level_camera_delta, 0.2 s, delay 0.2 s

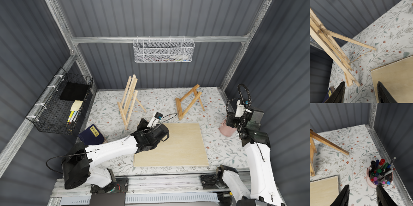R 427 623 418, 20 58 79, 97 0 -25, 40. L -57 673 414, -19 40 90, 78 61 -11, 45. Camera 876, -1 77 64, 100 1 0

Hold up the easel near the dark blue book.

R500500500500500500499 L444441582522461471499
